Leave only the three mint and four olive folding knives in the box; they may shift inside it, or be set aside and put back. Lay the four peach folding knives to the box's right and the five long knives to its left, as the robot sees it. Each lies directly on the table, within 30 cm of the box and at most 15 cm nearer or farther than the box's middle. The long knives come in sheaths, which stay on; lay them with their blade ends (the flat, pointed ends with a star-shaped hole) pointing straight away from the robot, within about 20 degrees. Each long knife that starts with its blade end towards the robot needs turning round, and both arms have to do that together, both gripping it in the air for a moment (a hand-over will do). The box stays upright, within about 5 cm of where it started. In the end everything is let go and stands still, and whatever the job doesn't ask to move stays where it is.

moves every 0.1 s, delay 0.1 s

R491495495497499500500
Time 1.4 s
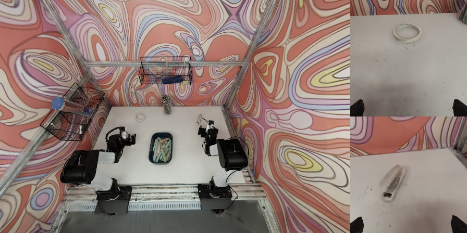C550 R563701389508531595599504490094 L414706376512542590599497488094

R482491490493499500500
R472484484490499500500
R467480481488499500500
R471484480485501500500
R473490478483503500460
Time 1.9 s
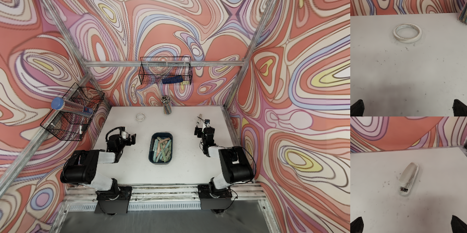C550 R551693384502538593600503496094 L414706376512542590599497488094

R474495475481504499460
R473497473481504499460
R485499479485504499475
R486498479486505498485
R483496477486505498500
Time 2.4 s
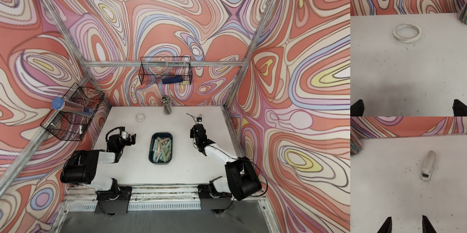C550 R539690377501554584600503497030 L414706376512542590599497488094

R473489474487504499500
R481488480491503499500
R485491479491505499500
R483493477490505498500
R475490476489504498500
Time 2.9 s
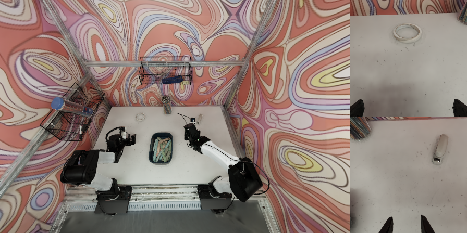C550 R527687369500565576600502498030 L414706376512542590599497488094

R481493482492504498500
R484499481491505497500
R483502478490505496500
R473498475490504497500
R481496482494504498500
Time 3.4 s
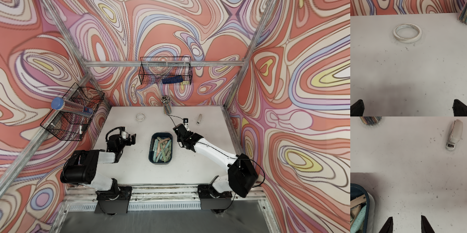C550 R513684362498573569600502500030 L414706376512542590599497488094

R485497481494505497500
R484499480493505496500
R475496478492504496500
R482497482494503497500
R484497481494504497500
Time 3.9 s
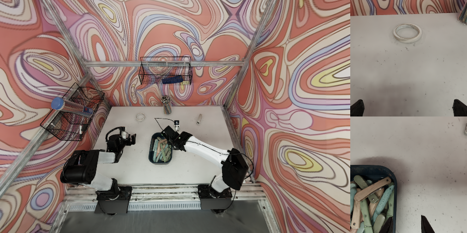C550 R500683354497578562600503501030 L414706376512542590599497488094

R483498479493505496500
R474497478492504496500
R481498481494503496500
R485500480493503496500
R483499478492503496500
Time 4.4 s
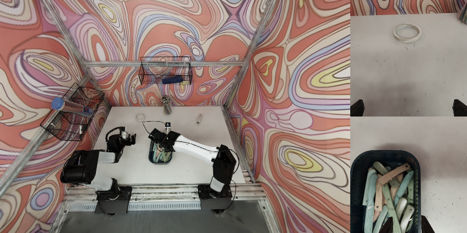C550 R489682348498583556600502499030 L414706376512542590599497488094

R474498476491502496500
R480500478493501496500
R487502479493501496500
R492502482493502495500
R489500483493502496500
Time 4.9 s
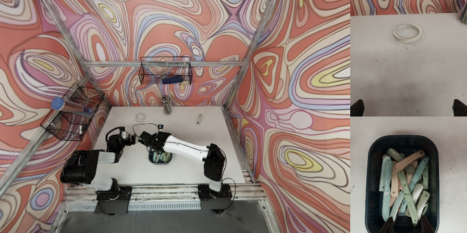C550 R479681341498587550600503499030 L414706376512542590599497488094

R488500484494501496500
R493502485494501495500
R499502488496501495500
R501502490496501495500
R501502490497501495500
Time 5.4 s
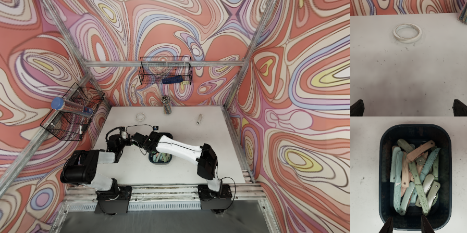C550 R472681338497589546600503499030 L414706376512542590599497488094

R499501491497501496500
R498501491497501496500
R498502491497500496500
R499501492497500495500
R503502493498500495500
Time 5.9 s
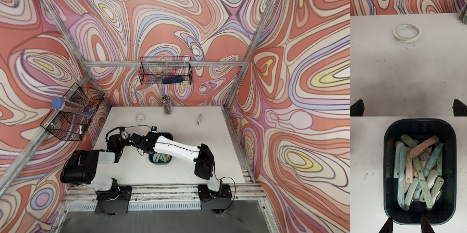C550 R469680336497590544600504499030 L414706376512542590599497488094

R505502494498501495500
R507503495499501495500
R506502496499501495500
R505502496499500496500
R504502497499500496500
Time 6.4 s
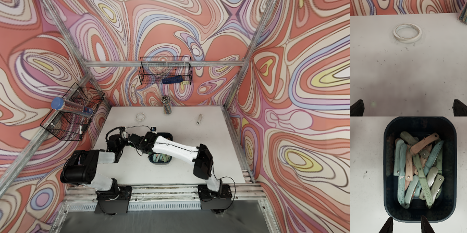C550 R469680335499590543600502499030 L414706376512542590599497488094

R504501498
R503500500
hold
hold
hold
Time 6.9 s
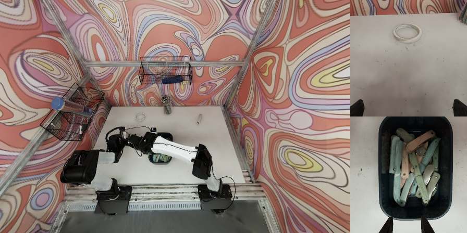C550 R470681334501591542600499499030 L414706376512542590599497488094

hold
R497506507498501501490
R495513513494501501490
R491523522489502501494
R490529526485502501500
R491527523485501501500
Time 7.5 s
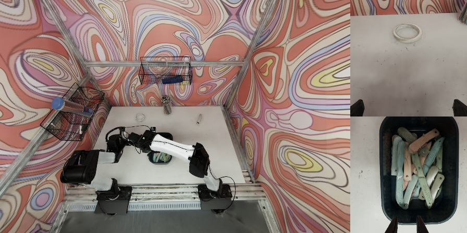C550 R468686340502593536600500495021 L414706376512542590599497488094

R493523515485499501500
R494518508487498501500
R494514507488498502500
R496514505489498501500
R498513504490498500500
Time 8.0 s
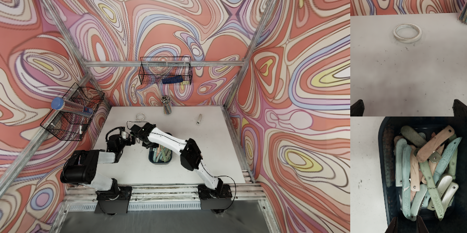C550 R464693346501597523600500494021 L414706376512542590599497488094

R501510503492499500500
R501508502493499500500
R500507502494499500500
R499508504494499500500
R500510504493499500500
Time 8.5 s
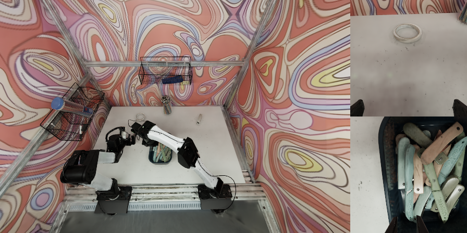C550 R463695348501598518600500493021 L414706376512542590599497488094

R502510503494499500500
R503507501495499500500
R502504500496498500500
R502503499496498500500
R502503499497498500500
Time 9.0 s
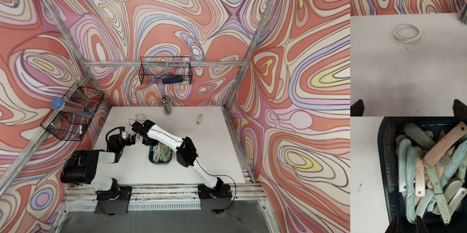C550 R463697349501599515600500493021 L414706376512542590599497488094

R502504499497499500500
R502504500497499500500
R502504500
R502503500
R501503499
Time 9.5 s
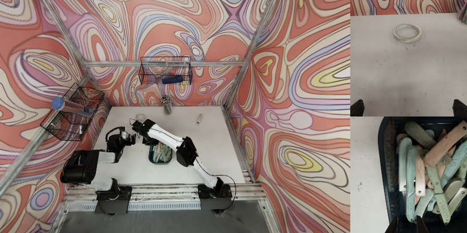C550 R463697350500599513600501494021 L414706376512542590599497488094

R501502499
hold
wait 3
R502510504497500499509
R503520509495500499509
R504531515492500500505
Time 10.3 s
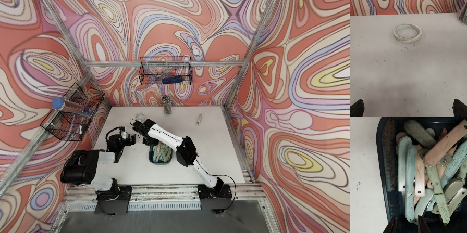C550 R464700350501599510600499494029 L414706376512542590599497488094

R503536520490500501500
R500531519492500503500
R496527515495499504500
R493522509497498505500
R491516506500498505500
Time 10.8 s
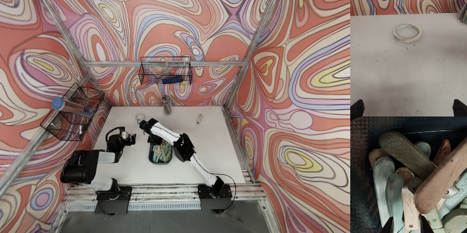C550 R468714357504600498600496492029 L414706376512542590599497488094

R491515503500499504500
R492514502501499503500
R494513502
R495511501
R494505502
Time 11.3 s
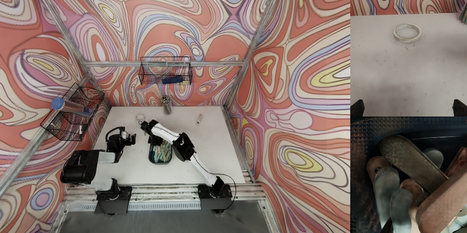C550 R467718357502600498600498493029 L414706376512542590599497488094

R495505502
R495505502
R495505502
R494505502
R496505501
R496505501
R496505502501500502471
R496505502500500502471
R498505501500500501483
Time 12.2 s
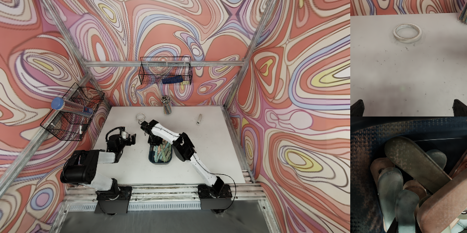C550 R466718357501600498600499493018 L414706376512542590599497488094

R498504500500500500482
R498504499500500500482
R499498500
R499491500
R499475500501500502490
R499460501503500504490
R500446500505500506490
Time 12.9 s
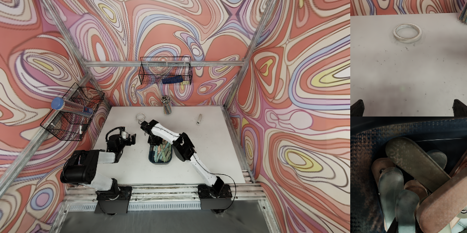C550 R466717358500600498600500493018 L414706376512542590599497488094

R501435499506500508490
R501432499507500508490
R500433500507500509490
R500447500506500507490
R501460499504500505490
